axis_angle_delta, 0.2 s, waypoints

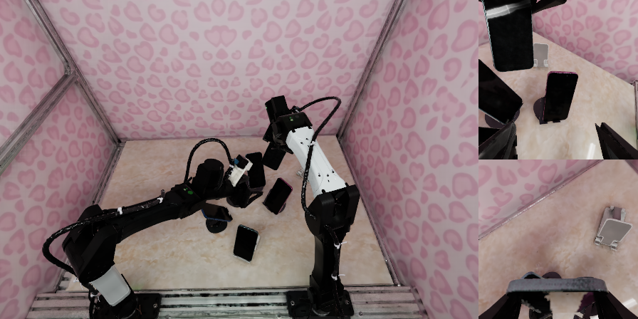R 484 -216 252, 56 -14 -82, -47 -87 -17, 72. L 319 -102 208, 35 -84 -41, -85 -47 23, 82. Camera -120 -64 882, 64 1 -77, -1 -100 -2

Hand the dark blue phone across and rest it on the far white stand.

right position: 1.5 -3.7 -2.1; rotation: -0.46 0.21 -0.87 7.4; gripper: 6.1
left position: 0.7 -2.8 -2.1; rotation: 0.86 -0.14 0.49 10.0; gripper: 9.1
